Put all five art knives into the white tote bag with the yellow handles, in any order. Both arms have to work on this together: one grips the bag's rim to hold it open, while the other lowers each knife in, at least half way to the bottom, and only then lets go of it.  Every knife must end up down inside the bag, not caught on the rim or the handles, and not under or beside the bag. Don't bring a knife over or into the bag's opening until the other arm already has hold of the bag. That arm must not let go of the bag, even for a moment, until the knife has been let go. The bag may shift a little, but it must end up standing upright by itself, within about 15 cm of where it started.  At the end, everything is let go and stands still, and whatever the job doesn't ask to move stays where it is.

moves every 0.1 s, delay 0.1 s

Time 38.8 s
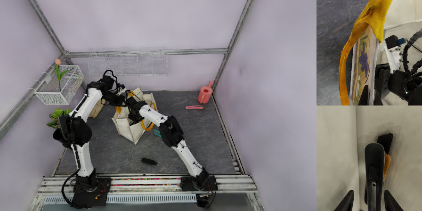C551 R451705382468592522582539458045 L443672391549585519584459466005

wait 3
R501491498
R502482496501499500500
R503466494502499500500
R503449492504499501500
R503433491506498502500
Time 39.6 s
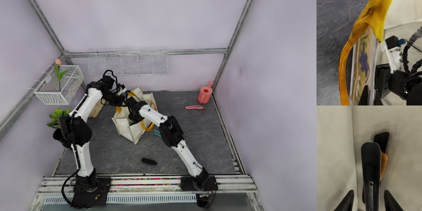C551 R452705381469593521583537458045 L443672391549585519584459466005

R506423491507497502500
R508417491509496502500
R510418490510494502500
R515422489510492501500
R518425488510490500500
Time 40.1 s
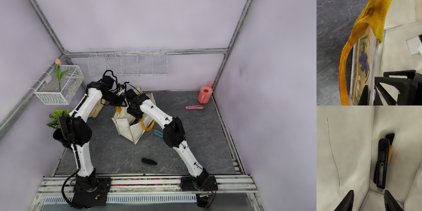C551 R453684381465590526582543462045 L443672391549585519584459466005

R525425487512487499500
R531426484513484498500
R540432480514480496500
R545435480516478496500
R546447476516475496500
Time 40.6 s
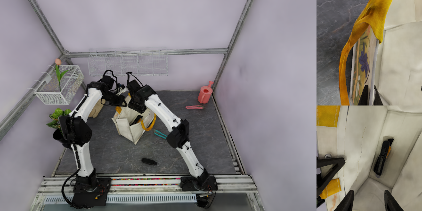C551 R460663378462587531587545482045 L443672391549585519584459466005

R545459475516474495500
R528471483513479498500
R524482486513479498500
R525491485513477498500
R522493485511481499500
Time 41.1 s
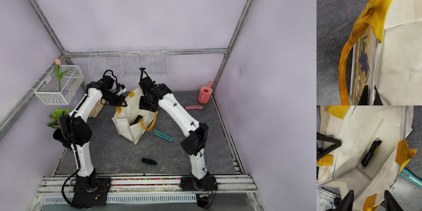C551 R476655370461587531592539508045 L443672391549585519584459466005

R523490486514481500500
R522491487516479502500
R520496487514481501500
R519500489514480501507
R517505491515479501507
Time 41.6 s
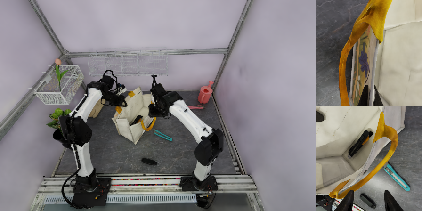C551 R488661364460587528590532529047 L443672391549585519584459466005

R516508489514480500500
R515510490514480500505
R512511492516479501505
R512513493515480501500
R513515493515480501500
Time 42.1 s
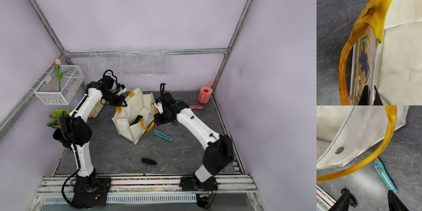C551 R498673359458587526583525550056 L443672391549585519584459466005

R511516494516479501500
R510516494516480501500
R510517494516479500500
R509517495517480501500
R509516495516480501500
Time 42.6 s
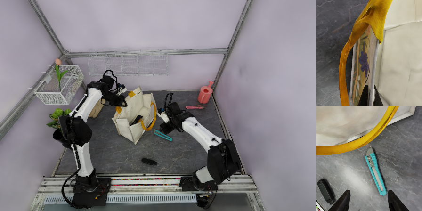C551 R505688355456586525572517568056 L443672391549585519584459466005

R504506498514484502500
R501501500513486502500
R499499500513487503500
R501502497511489502500
R502502497509490502500
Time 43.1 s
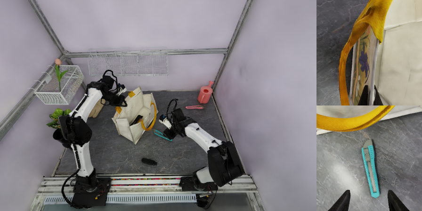C551 R510696352454585526561508579056 L443672391549585519584459466005

R500498499509491503500
R499496500508492503500
R499496499508493503500
R499496499507493503500
R499497498507494503500
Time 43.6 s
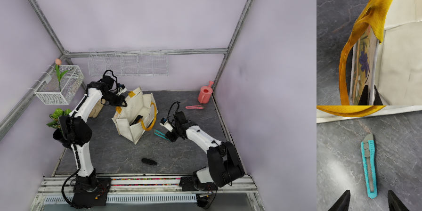C551 R512701352454584527555504583056 L443672391549585519584459466005

R498495498506494503500
R497493498505495503500
R496490500505496503500
R496490500504497503500
R496490499504497503500
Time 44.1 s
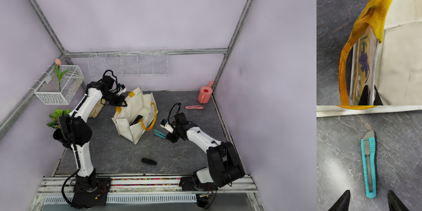C551 R513702351453584527552502585056 L443672391549585519584459466005

R496490499504497503500
R497492499503498503500
R498495499
hold
hold
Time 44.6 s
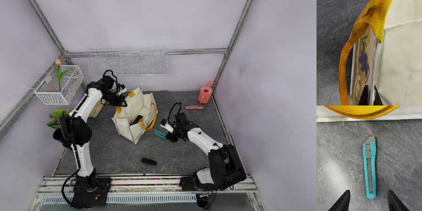C551 R512700351450582529550500586056 L443672391549585519584459466005

hold
hold
R497506503
R493512505
R486522510500499500500
R482531513499498499500
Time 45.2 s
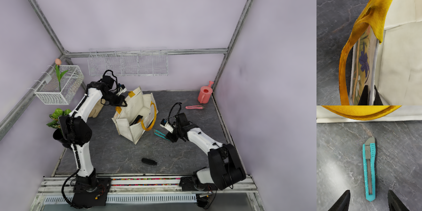C551 R511701352449581529550500587056 L443672391549585519584459466005

R478534514
R478532515
R481525515
R484521514502502500500
R490513510502503500500
